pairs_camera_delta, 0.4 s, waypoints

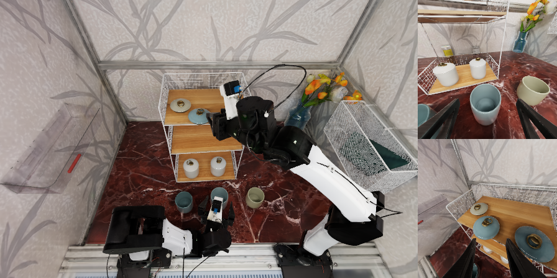R 22 -74 576, -52 -43 73, 85 -29 43, 49. L 40 256 772, 24 -63 74, 97 19 -15, 94. Camera 880, 1 -63 -77

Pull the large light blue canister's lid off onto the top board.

R: position x=+0 y=+3 z=-6 rotation rx=-0.2 ry=-1.2 rz=+0.5 grip=+1 | L: position x=-4 y=-1 z=-1 rotation rx=+0.8 ry=-1.2 rz=-0.3 grip=+1
